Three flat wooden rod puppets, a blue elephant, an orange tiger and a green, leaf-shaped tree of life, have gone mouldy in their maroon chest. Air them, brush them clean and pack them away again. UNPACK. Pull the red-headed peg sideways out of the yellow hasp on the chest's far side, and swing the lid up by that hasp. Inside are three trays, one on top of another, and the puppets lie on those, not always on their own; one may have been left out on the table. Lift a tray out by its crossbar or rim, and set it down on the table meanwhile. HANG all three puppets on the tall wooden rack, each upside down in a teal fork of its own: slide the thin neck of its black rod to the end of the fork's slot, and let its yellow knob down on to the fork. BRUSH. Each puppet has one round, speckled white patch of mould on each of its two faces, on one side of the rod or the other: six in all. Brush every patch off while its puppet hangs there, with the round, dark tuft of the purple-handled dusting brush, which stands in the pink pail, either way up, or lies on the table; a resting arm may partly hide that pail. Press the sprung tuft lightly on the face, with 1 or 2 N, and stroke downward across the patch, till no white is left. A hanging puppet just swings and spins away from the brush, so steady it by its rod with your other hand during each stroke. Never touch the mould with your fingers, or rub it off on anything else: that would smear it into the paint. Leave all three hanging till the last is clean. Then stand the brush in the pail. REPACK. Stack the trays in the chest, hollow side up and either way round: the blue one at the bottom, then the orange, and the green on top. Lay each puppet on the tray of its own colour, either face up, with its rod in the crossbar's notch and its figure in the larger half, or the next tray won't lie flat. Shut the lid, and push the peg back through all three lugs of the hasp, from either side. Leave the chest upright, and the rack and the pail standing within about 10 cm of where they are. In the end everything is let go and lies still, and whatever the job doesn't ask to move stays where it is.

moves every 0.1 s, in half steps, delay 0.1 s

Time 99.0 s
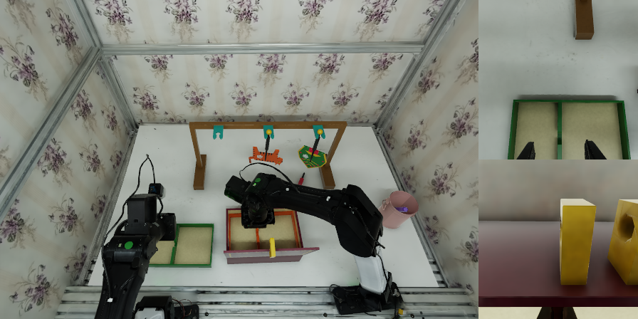C552 R519710345504600506600496504008 L449682337498578562600500504038

R503420499
R504418499
R508414501
R514410502
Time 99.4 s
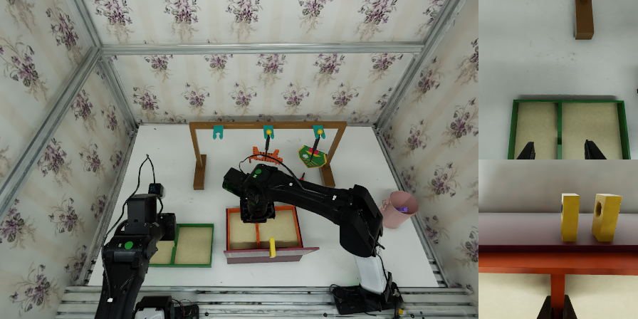C552 R519700345505600505600495505008 L449682337498578562600500504038

R542430507
R572452513501500503493
R594466514
R599468511500500506493
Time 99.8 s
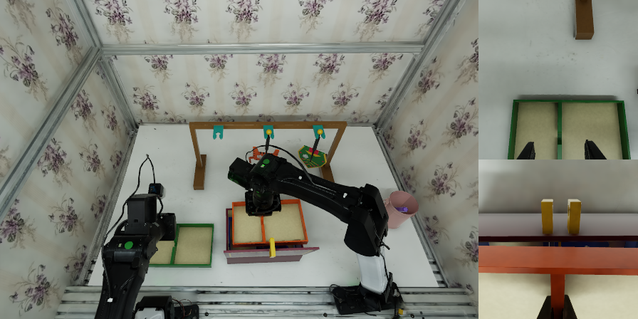C552 R525693347505600505600494503008 L449682337498578562600500504038

R590470508503498509493
R582474506505496512493
R547478503505494512493
R545482504505494512493
